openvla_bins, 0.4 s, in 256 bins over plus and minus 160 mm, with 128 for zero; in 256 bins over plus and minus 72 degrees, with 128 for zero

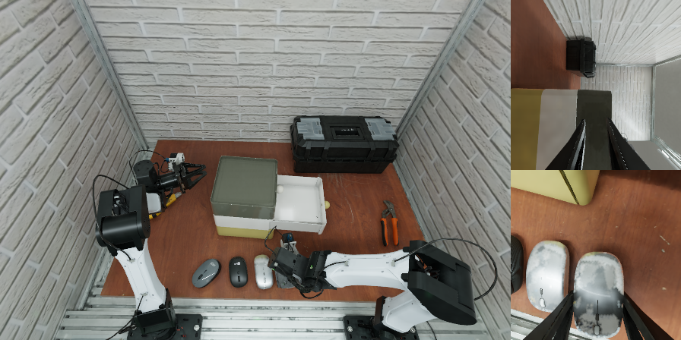R 103 327 832, -17 30 94, 97 -12 21, 56. L -186 3 898, 91 -31 28, 0 -66 -75, 30. Camera 880, 1 -64 -77

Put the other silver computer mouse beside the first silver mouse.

132 132 130 126 130 127 112 128 128 128 128 128 128 83
